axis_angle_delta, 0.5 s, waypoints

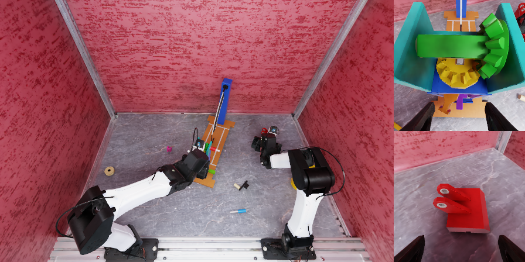R 498 -325 47, 81 -30 -51, -37 -93 -3, 88. L 305 45 165, 72 -28 -64, -35 -94 1, 61. Camera -127 61 893, 64 -1 -77, 0 -100 1

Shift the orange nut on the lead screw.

right position: 0.0 -1.0 -1.0; rotation: -0.51 0.39 -0.77 3.4; gripper: 8.8
left position: 0.0 0.0 0.0; gripper: 6.2
